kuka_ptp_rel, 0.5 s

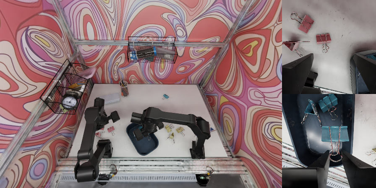R joints 76 106 96 -80 0 48, 84 27 136, 0 -1 -100, 47 -88 1, 16. L joints 5 50 52 -79 7 -22, 146 296 145, 23 -10 -97, 41 -89 19, 70. Camera -206 81 883, 64 0 -76, 1 -100 1

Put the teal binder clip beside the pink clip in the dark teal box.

R: PTP_REL {A1 -0.12, A2 -0.24, A3 -7.05, A4 6.80, A5 0.00, A6 -0.12}
R: GRIP(0.0)
L: GRIP(70.0)
